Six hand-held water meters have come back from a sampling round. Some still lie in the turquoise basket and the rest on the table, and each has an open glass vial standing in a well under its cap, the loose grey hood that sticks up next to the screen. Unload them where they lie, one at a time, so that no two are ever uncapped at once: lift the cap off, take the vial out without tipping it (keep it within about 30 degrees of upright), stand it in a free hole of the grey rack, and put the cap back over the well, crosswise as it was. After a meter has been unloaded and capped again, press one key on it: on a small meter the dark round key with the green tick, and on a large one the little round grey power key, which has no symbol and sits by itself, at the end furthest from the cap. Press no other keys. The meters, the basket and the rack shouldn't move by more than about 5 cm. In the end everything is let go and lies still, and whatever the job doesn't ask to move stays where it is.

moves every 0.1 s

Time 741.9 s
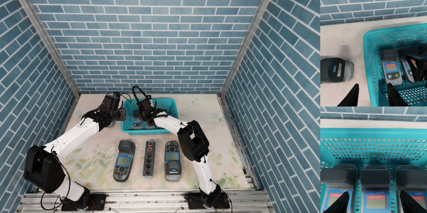C550 R485696402494570571600500509076 L447673386509570571599499489045

R501505497
R501503498
hold
hold
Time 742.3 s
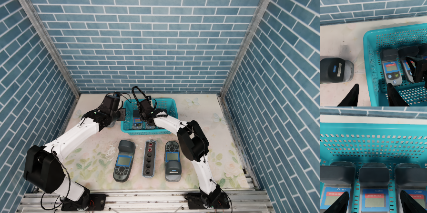C550 R486697402495571570600498509076 L447673386509570571599499489045

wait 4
R499500509
R498500517501501501500
R497509526
R499520529
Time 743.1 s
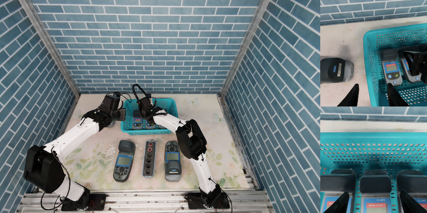C550 R485697407495570571600500507076 L447673386509570571599499489045

R500528520
R499528510
R496517504
R495510503
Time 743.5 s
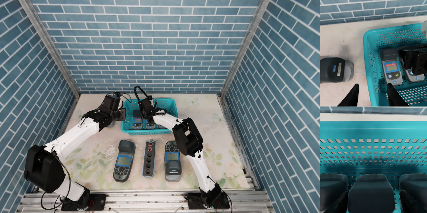C550 R486705410496572570600499506076 L447674386509570571599499489045

R495507502
R496507501
R498508500
R498507500
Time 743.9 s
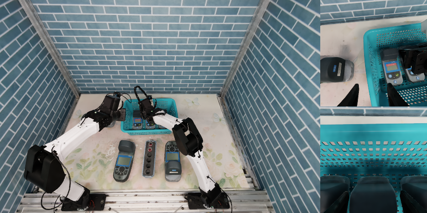C550 R485705411495571571600500506076 L446674386508570571599499489045

R498507499
R498507499
R498506499
R499504500
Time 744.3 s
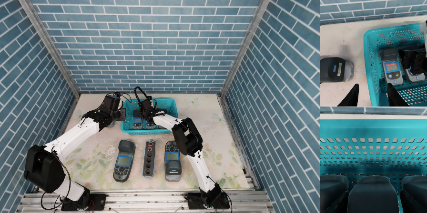C550 R485707411495571571600500507076 L446674386508570571599499489045

hold
hold
hold
hold
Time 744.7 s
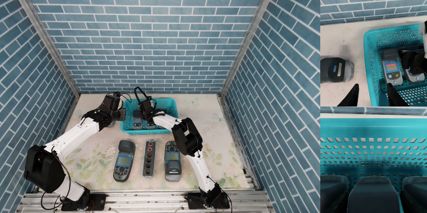C550 R485707411495570571600499507076 L446673386508570571599499489045

hold
R499500499500500500493
R498499498500500500493
R498499498500500500486
R498499498500500500486
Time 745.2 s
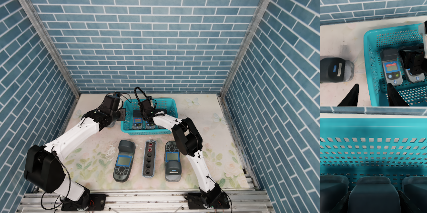C550 R485707411495570571600499507065 L446673386508570571599499489045

R497467500504500503486
R496436502508500506486
R497422501508500506493
R497410500508500506493
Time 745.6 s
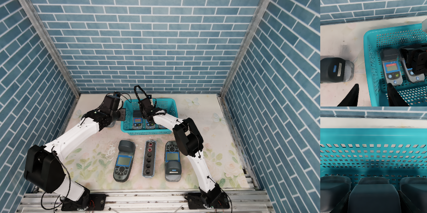C550 R485700412494569572600501507065 L446673386508570571599499489045

R503405498507500506493
R511413493505500504490
R531447481501500500490
R547475472498501498490
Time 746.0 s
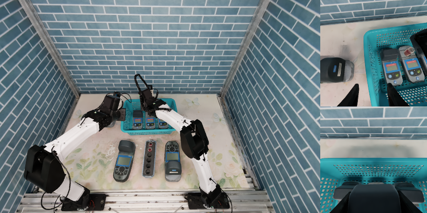C550 R487682409491566575600504508065 L446673386508570571599499489045

R567489465497501497490 L509499505501500499500
R576486468 L518496510503501498500
R575476471504500501490 L538507516503501498500
R570467473507499503490 L553517519503501497500
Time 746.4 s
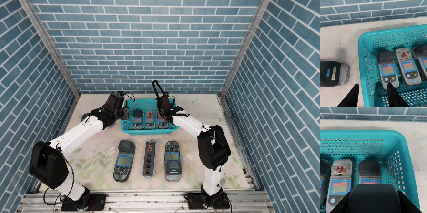C550 R513685397498572569600498505065 L453675389510570571599499487045

R555470479507498503490 L566528523503500497500
R545479482505497502490 L570534525503498497500
R530488489503497501490 L561531523503497497500
R521495491501497500490 L551527520503496497500
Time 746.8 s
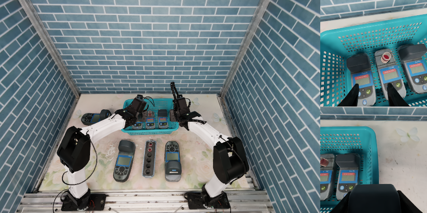C550 R529683391497572570600499505065 L476689395511571569599499485045

R511495495502497501490 L533519514503496497500
R508494497502497501490 L522513511503496498500
R504489499503498501490 L513510506502497499500
R502485501504499502490 L509508504501497500500
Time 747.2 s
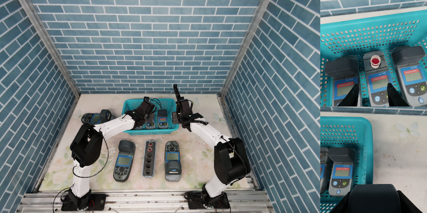C550 R532686389497574567600498507065 L483695398510571570599499487045

R501483501505500502490 L506505502
R501483501505500502490 L503503501
R501483501504500502490
R501483501504500502490
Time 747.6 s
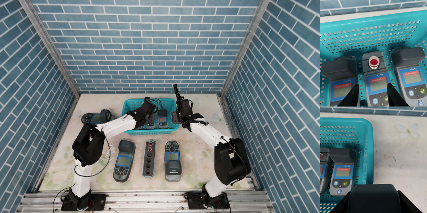C550 R532685389496573568600498508065 L484695398509571570599499488045

R501485501504500502490
R501490501
R500495501
hold
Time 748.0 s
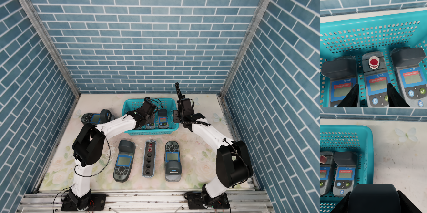C550 R532682389495571570600500508065 L484695398509570570599499489045

hold
hold
hold
L501502508
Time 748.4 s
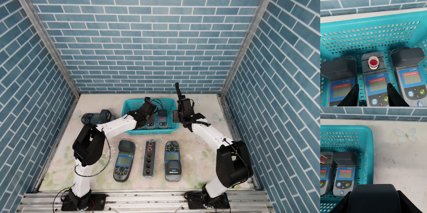C550 R532682389495571570600500508065 L484695398509570571599499489045

L501502516501500499500
L502504532
L502505543
L500513540
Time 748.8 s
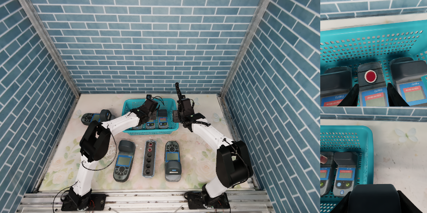C550 R532682389495571570600500508065 L486698408508569572600498490045

L497525526
L498529508497503501493
L502524503498503500493
L502516501499503500494
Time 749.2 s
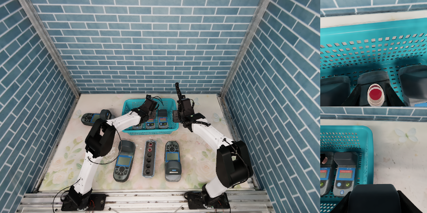C550 R532682389495571570600500508065 L485705412507570571600498491038

L501512500500503500500
L500511499499503500500
L499510498498503500500
L499508498498503501500
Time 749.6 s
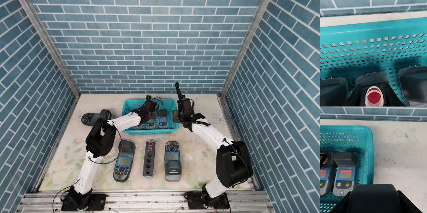C550 R532682389495571570600500508065 L486706413508569572600498491037

L499508497498503501500
L499508497498502501500
L498508497498502501500
L499507497498502501500
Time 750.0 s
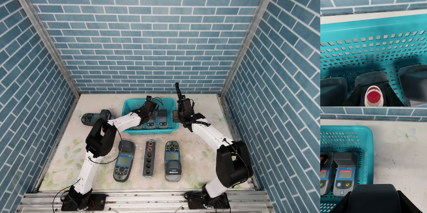C550 R532682389495571570600500508065 L486707412509569572599498490037

L500505498
hold
hold
hold
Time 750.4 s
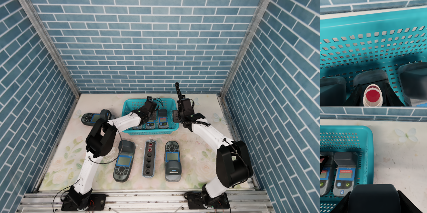C550 R532682389495571570600500508065 L486708412510570571599498488037

hold
L499500500500500500493
L499500500500500500493
L499500500500500500486
L499498501500500500486
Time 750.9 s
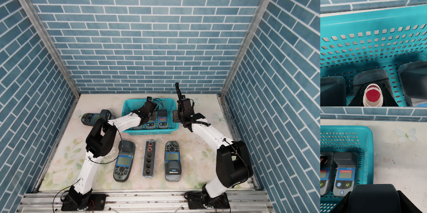C550 R532682389495571570600500508065 L486709412510570571599499488025

L501468503504500497486
L502437505508499494486
L502431505508499494493
L502425505508499494493
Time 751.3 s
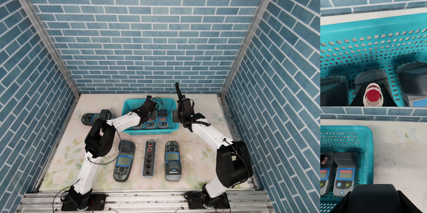C550 R532682389495571570600500508065 L486704412510569571599498488023

L501416504508499494493
L499415501507499495490
L497425487503500498490
L495436473500501500490
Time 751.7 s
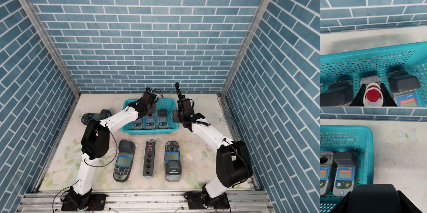C550 R532682389495571570600500508065 L486687412512566574599496488023

L496451451498503502490
L499461435498505503490
L502470418497506505490
L502474413498506505490
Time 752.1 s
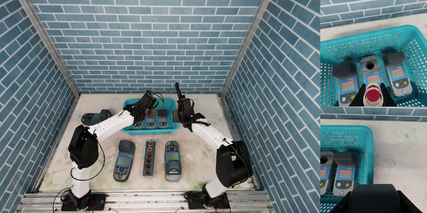C550 R532682389495571570600500508065 L487680393514570569598500480023

L499476413498505505490
L495478414498504505490
L494483416498503505490
L493489416498502506490
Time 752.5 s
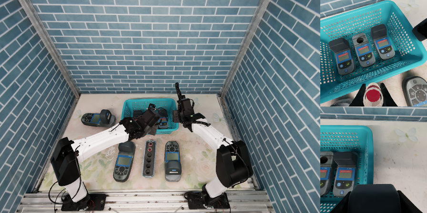C550 R532682389495571570600500508065 L490676364518574565595504470023

L491499419498501507490
L489506424498500507490
L487516442499498507490
L487522458499497506490
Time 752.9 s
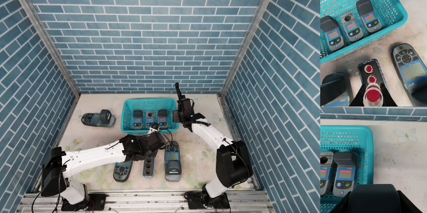C550 R532682389495571570600500508065 L492682340517578560592509462023

L488526479500495506490
L489527493501495505490
L492519500502495503490
L494514502503496502490
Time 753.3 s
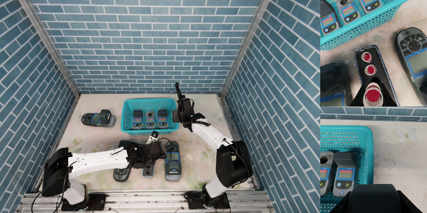C550 R532682389495571570600500508065 L489691336512580559592513463023

L496504503503497500490
L497497503504497500490
L497496503503497500490
L495496502503497501490
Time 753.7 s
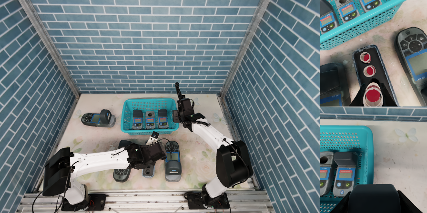C550 R532682389495571570600500508065 L490692336512580559592512464023

L495496502503497501490
L495496502503497502490
L495497501502498502490
L496498500
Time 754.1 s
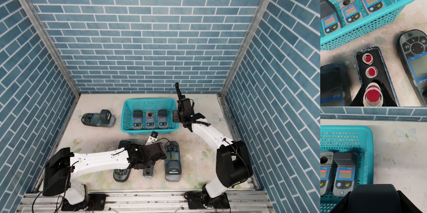C550 R532682389495571570600500508065 L489692337511578561593514466023

L497498499
L499498499
hold
L501498500
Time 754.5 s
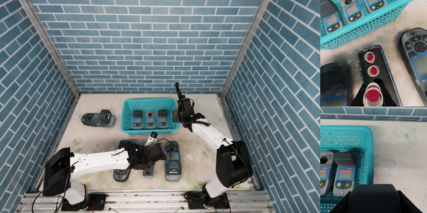C550 R532682389495571570600500508065 L488692337509579561593515466023

L502498500
L502498500
L502498500
L502498500
L502498500
L502498500
hold
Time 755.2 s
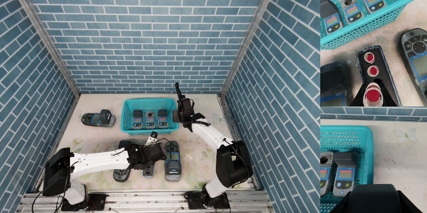C550 R532682389495571570600500508065 L488692337510578561593515466023

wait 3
L500503500
L500506500
L500509500
L499511500
L499514500
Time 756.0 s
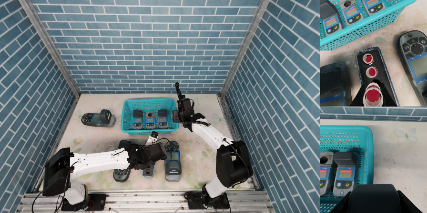C550 R532682389495571570600500508065 L489691337511578562593514466023

L497517499
L497518499
L497518499
L499517500500500501490
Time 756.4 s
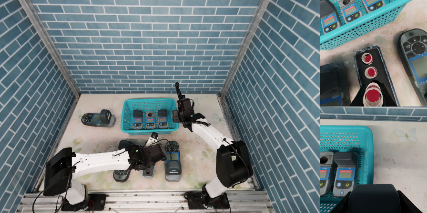C550 R532682389495571570600500508065 L489694337511578562593514466023

L500516500
L500515500501500499490
L500514500501500497490
L498513500503500493490
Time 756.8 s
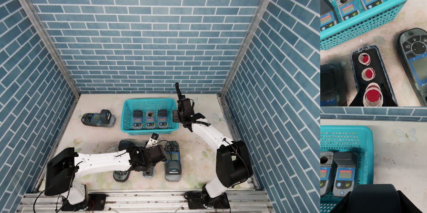C550 R532682389495571570600500508065 L490697337512577563593512466023

L497510499504500489490
L496506499505500486490
L499500500506500483490
L502497501505500486490
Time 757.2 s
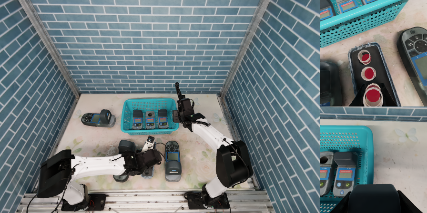C550 R532682389495571570600500508065 L488700336519573565594505467023

L503498502504500490490
L504497502502500494490
L502497501502500495490
L501497501501500496490
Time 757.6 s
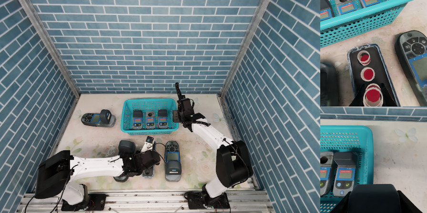C550 R532682389495571570600500508065 L488700337523571566594501467023

L500498501501500496490
L500498500
hold
hold
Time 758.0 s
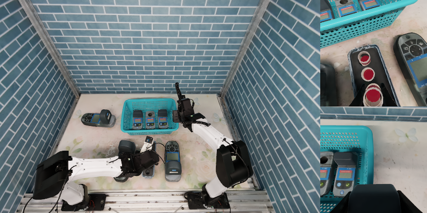C550 R532682389495571570600500508065 L489699337525570567594499467023

hold
hold
R492498505 L499504501
R483496510502500500490 L499508501
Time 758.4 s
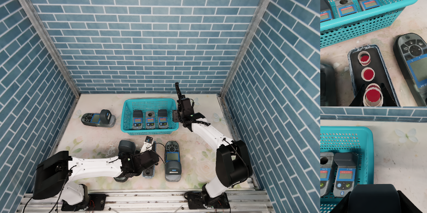C550 R531681391495570571600500508065 L489699337525570567594498467023

R465500518 L499508501500500501514
R451507521501501501490 L500506501500500501512
R436509528501501502490 L502493500500500499509
R431508532502503502490 L503483500501501496500
